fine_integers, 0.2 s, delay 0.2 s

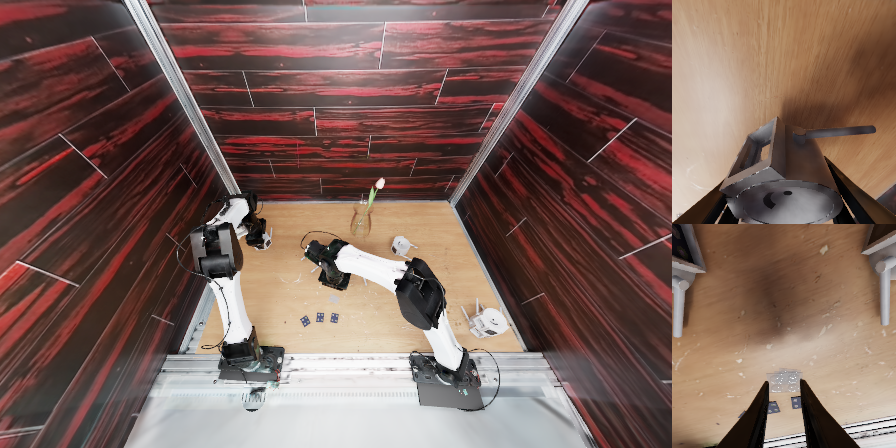R 240 48 58, 4 -2 -100, -27 -96 1, 32. L 426 383 61, 3 -2 -100, 98 18 3, 72. Camera -58 26 795, 63 4 -78, 5 -100 -1
24004,4801,5757,31002,-4264,626,3225,42626,38251,6108,19865,23852,80,7173

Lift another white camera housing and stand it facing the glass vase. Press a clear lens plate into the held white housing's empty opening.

25870,2950,14537,31368,-1173,2577,2154,43688,35727,10778,22039,18446,1594,3110
